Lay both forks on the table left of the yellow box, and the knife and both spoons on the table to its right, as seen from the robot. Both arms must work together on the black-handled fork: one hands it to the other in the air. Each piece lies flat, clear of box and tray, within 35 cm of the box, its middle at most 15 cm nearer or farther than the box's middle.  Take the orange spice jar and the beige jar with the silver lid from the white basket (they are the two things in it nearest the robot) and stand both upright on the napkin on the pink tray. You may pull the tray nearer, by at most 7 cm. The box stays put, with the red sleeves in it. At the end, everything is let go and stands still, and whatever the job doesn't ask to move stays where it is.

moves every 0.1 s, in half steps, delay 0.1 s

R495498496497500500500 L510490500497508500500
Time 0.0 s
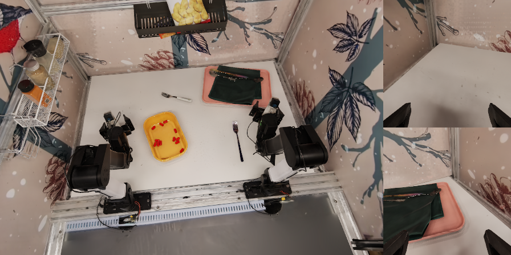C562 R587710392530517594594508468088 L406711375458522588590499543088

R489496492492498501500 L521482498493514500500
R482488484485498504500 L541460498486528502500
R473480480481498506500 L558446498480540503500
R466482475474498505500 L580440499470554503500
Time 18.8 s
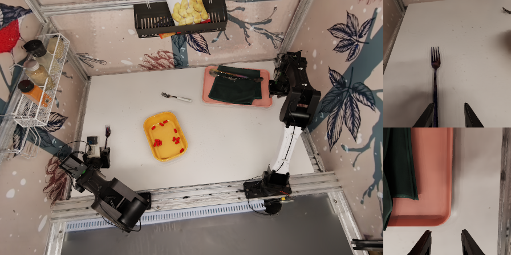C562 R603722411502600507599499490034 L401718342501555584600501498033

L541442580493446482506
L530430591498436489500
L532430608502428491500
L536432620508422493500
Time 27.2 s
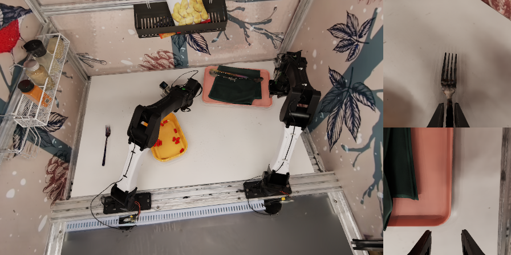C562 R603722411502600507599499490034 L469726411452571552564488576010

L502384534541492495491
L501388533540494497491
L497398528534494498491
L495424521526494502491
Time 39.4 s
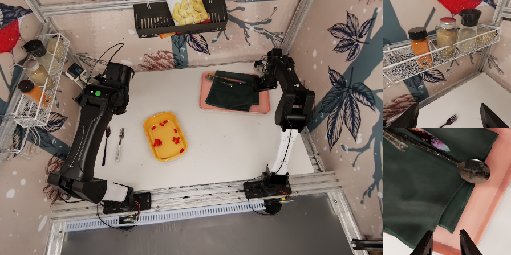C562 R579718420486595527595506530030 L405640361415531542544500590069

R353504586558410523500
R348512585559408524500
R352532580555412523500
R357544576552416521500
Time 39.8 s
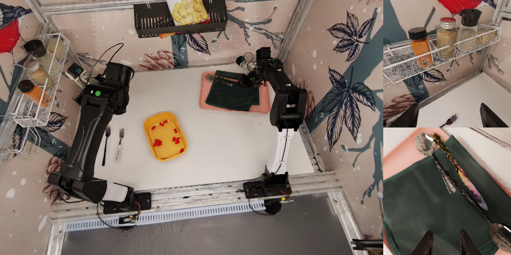C562 R559716431462584539574502568030 L405640361415531542544500590069

R385534565544430518500
R408520551538444516500
R441508533526464512500
R465506521517478510500
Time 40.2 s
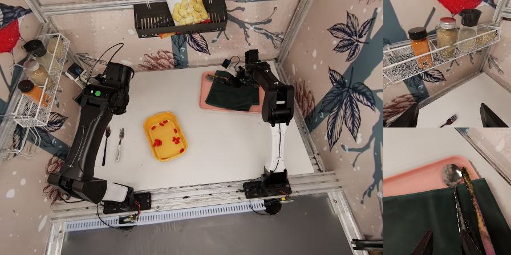C562 R544721439444573538549492587030 L405640361415531542544500590069

R478512513510486507500
R483518510505490506500
R484522508504492505500
R486522509502494504500
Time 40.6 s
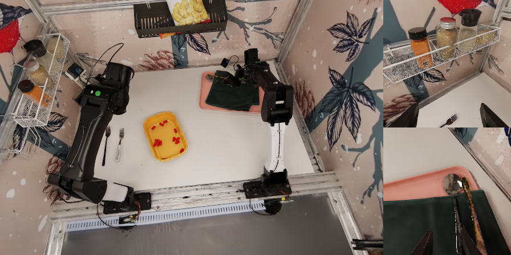C562 R542719440441570539545489589030 L405640361415531542544500590069

R488522506
R490516503
R492506501
R494498501
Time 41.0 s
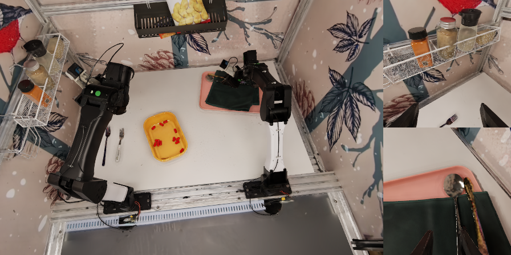C562 R540722441439570538543489590030 L405640361415531542544500590069

hold
hold
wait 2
R495514516499498504500
R488530531498496509500
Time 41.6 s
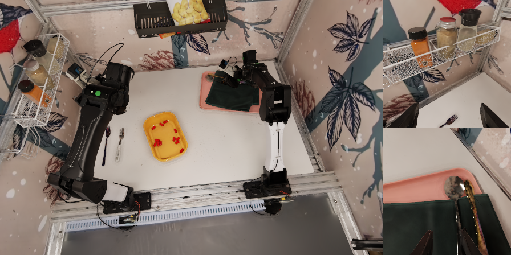C562 R540722442438569538542488590030 L405640361415531542544500590069

R484548538497494510500
R485562531493494512500
R489556519493496510500
R493542510494498508500
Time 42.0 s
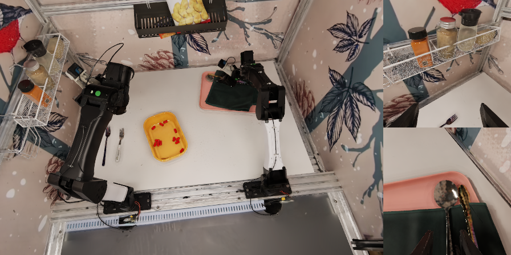C562 R537729449434565537540489591030 L405640361415531542544500590069

R496526505496500505500
R498518506
R501514506
R500516503
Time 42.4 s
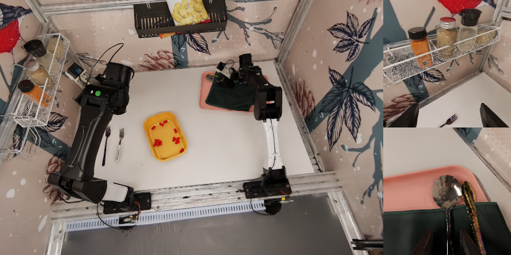C562 R536734449432564536540491591030 L405640361415531542544500590069

R502514501
R503512500
R502512497
R502512497
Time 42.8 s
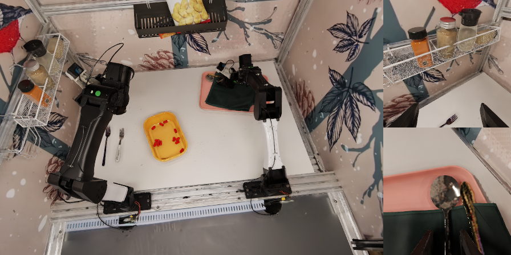C562 R536734450432564536539490591030 L405640361415531542544500590069

R502512497
R502512497
R502512497
R502510497
R502508497
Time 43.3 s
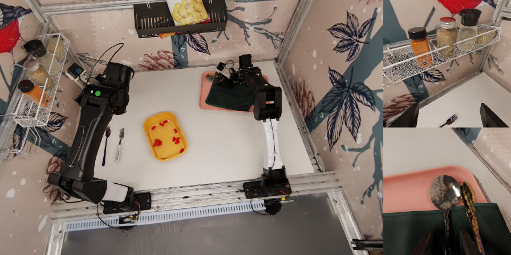C562 R536735450432563536540490591030 L405640361415531542544500590069

R502508497
R502508497
R502508497
R502508497
R502508497
R502508497
R502508497
R501506496
R501506496
R501506496
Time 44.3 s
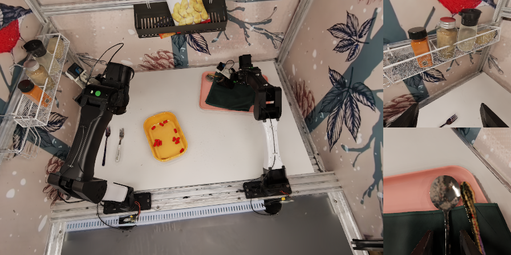C562 R536735450431563536540491591030 L405640361415531542544500590069

R502506497
R504506498
R504506498497500498470
R502506497497500498470
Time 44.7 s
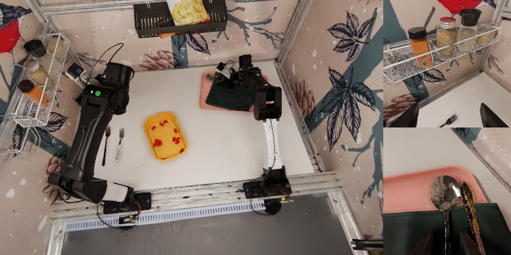C562 R536735450431563536540491591020 L405640361415531542544500590069

R503506500500500497490
R504504501500500497495
R504504501500500497495
R502504501500500497495
R503482500
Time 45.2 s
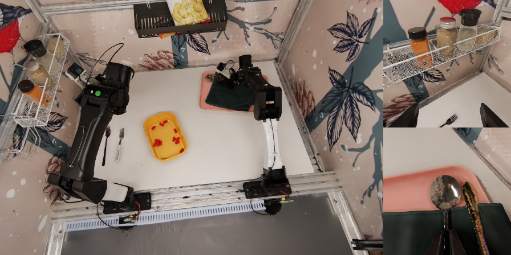C562 R535735450431563535540492591006 L405640361415531542544500590069

R502460497
R505440494
R504420491
R506410482
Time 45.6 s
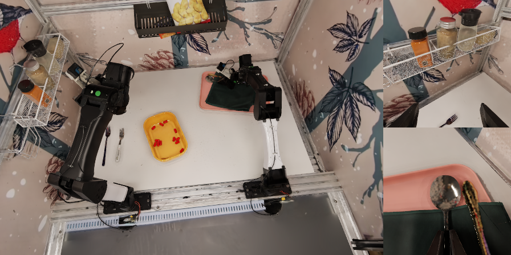C562 R536735449432565534540494592006 L405640361415531542544500590069

R508400476507500500495
R509396464510500503495
R510390463515498503495
R506386472521498505495
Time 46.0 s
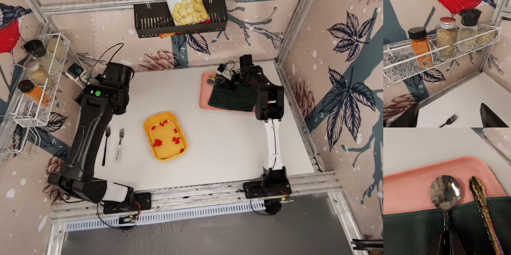C562 R537734442434569529540501592006 L405640361415531542544500590069

R507384488525498506495
R504392505528498508495
R501398518530498510495
R499404524528498508495
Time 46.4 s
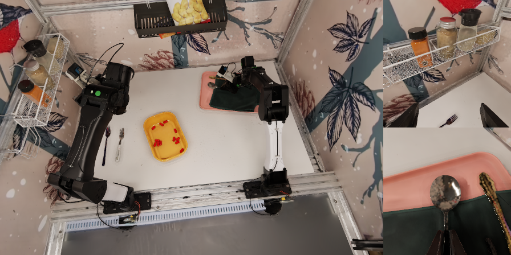C562 R538731435434571527540503592006 L405640361415531542544500590069

R498406523528498508495
R498404523528498508495
R498404523528498508495
R497408520527498507495
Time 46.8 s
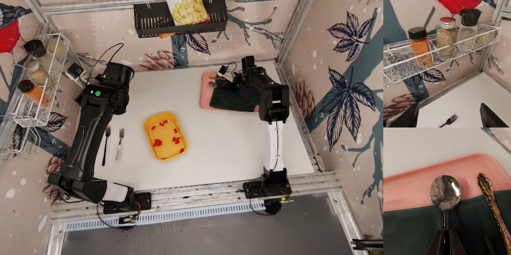C562 R539730436434570529540501591006 L405640361415531542544500590069

R495424516521496508495
R494452508512496507495
R494486501504496505495
R497504498
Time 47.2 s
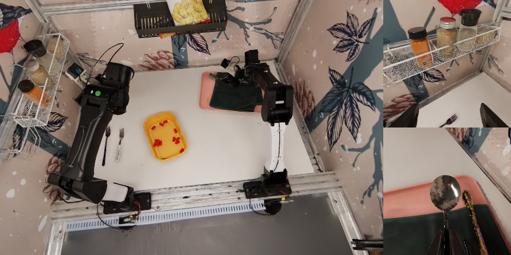C562 R539718439432564535540492591006 L405640361415531542544500590069

R498508499
R500508500
R500508500
R500508500
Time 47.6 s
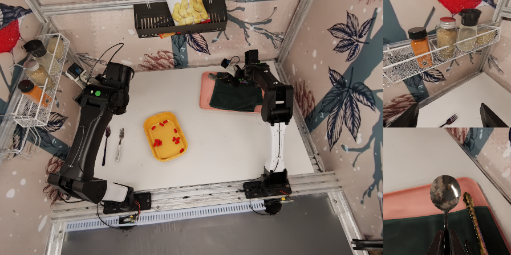C562 R538718439431563535539492592006 L405640361415531542544500590069

R500508500
R502508501
R500508500
R500508500
R500508500
R502506487498504499495
R503506472498508499495
R505502439497518500495
R505478419500526500495
R505446402510534500495
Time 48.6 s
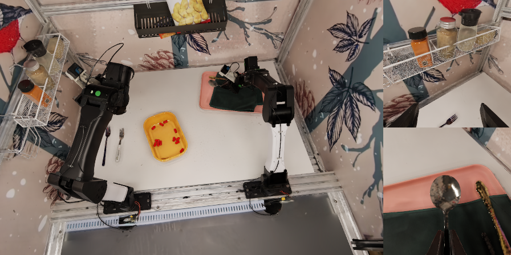C562 R539725430432566532542499591006 L405640361415531542544500590069

R505430402520540500495
R500442388520546500495
R499460383516550502495
R505480382513552502495
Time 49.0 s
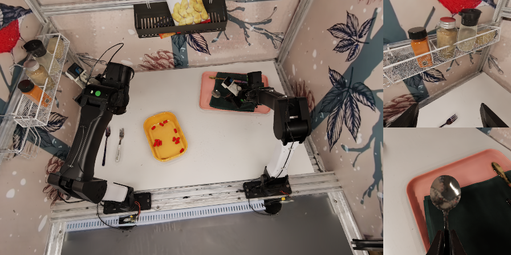C562 R540721407440567543556498583006 L405640361415531542544500590069

R511490384513556502495
R513500388513556502495
R515508392512556504495
R517514416512552504495
